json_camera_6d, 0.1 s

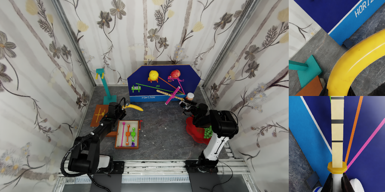R 338 36 990, -39 -63 67, 47 -76 -45, 13. L -170 98 919, 18 -25 95, 72 69 5, 25. Camera 912, 1 -63 -78
{"right": {"position": [0.338, 0.036, 0.990], "rotation": [-0.794, -0.141, -0.592, 0.469, -0.762, -0.446], "gripper": 0.013}, "left": {"position": [-0.170, 0.098, 0.919], "rotation": [0.673, -0.674, -0.305, 0.718, 0.694, 0.053], "gripper": 0.025}}

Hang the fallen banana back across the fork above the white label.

{"right": {"position": [0.338, 0.036, 0.990], "rotation": [-0.794, -0.141, -0.592, 0.469, -0.762, -0.447], "gripper": 0.000}, "left": {"position": [-0.159, 0.051, 0.880], "rotation": [0.667, -0.562, -0.490, 0.730, 0.624, 0.279], "gripper": 0.000}}
